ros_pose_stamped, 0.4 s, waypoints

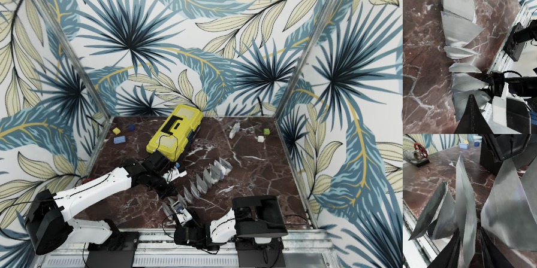R 106 35 41, 67 53 -52, 62 -78 1, 32. L 159 48 138, -9 -53 -84, -76 -51 40, 0. Camera -118 -58 894, 62 -1 -78, -1 -100 0
right_pose: {position: {x: 0.1058, y: 0.0345, z: 0.0406}, orientation: {x: -0.822, y: -0.290, z: -0.464, w: 0.158}}
right_gripper: {position: 0.0321}
left_pose: {position: {x: 0.1591, y: 0.0482, z: 0.1382}, orientation: {x: 0.865, y: -0.415, z: 0.079, w: 0.270}}
left_gripper: {position: 0.0000}

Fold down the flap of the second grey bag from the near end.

right_pose: {position: {x: 0.1142, y: 0.0456, z: 0.0371}, orientation: {x: -0.820, y: -0.295, z: -0.463, w: 0.165}}
right_gripper: {position: 0.0330}
left_pose: {position: {x: 0.1582, y: 0.0496, z: 0.1357}, orientation: {x: 0.864, y: -0.418, z: 0.073, w: 0.272}}
